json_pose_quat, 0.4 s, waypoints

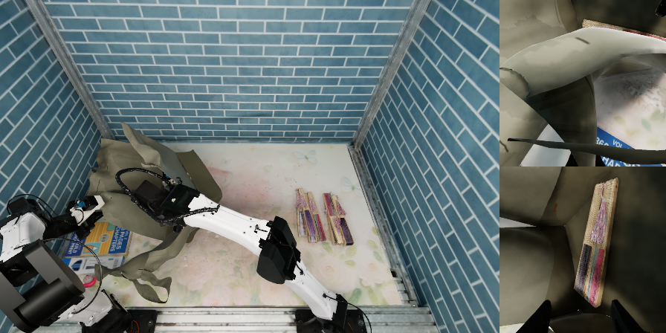R 286 151 175, 57 16 -81, 29 -96 1, 55. L 279 376 171, 66 -57 -49, -75 -56 -36, 5. Camera -132 -58 880, 64 -1 -77, -1 -100 1
{"right": {"position": [0.286, 0.151, 0.175], "rotation": [0.039, -0.940, -0.140, -0.308], "gripper": 0.055}, "left": {"position": [0.279, 0.376, 0.171], "rotation": [0.073, 0.728, -0.461, 0.501], "gripper": 0.005}}

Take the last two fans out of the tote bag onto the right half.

{"right": {"position": [0.306, 0.141, 0.145], "rotation": [0.041, -0.952, -0.112, -0.282], "gripper": 0.068}, "left": {"position": [0.279, 0.370, 0.197], "rotation": [0.068, 0.733, -0.466, 0.491], "gripper": 0.002}}
